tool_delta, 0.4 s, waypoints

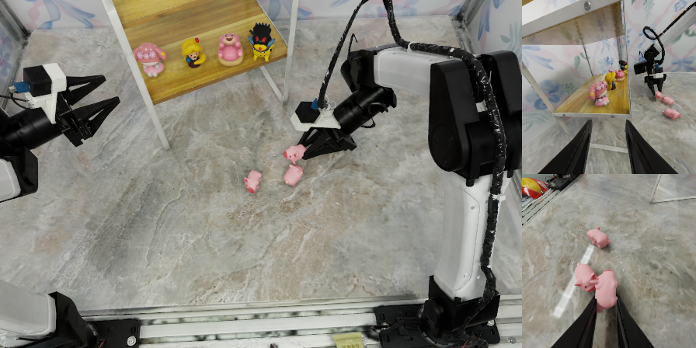R 89 668 390, -71 63 -31, -34 7 94, 22. L -268 505 409, 80 2 59, 58 21 -79, 48. Camera 701, 0 89 45, 100 0 0

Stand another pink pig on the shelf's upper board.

R577486506499507513497 L493545494505495531499
